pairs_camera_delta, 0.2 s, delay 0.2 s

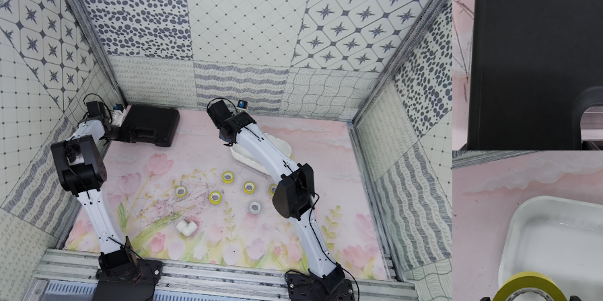R 49 -66 928, 22 -6 97, 94 27 -19, 48. L -440 -71 1054, 9 2 100, 99 11 -9, 74. Camera 886, 1 -57 -82

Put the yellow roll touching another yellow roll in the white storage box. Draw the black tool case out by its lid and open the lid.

R: position x=+33 y=-15 z=+62 rotation rx=-2.2 ry=-1.2 rz=+0.7 grip=-3 | L: position x=-2 y=+0 z=+0 rotation rx=+0.1 ry=-0.9 rz=+0.0 grip=-3
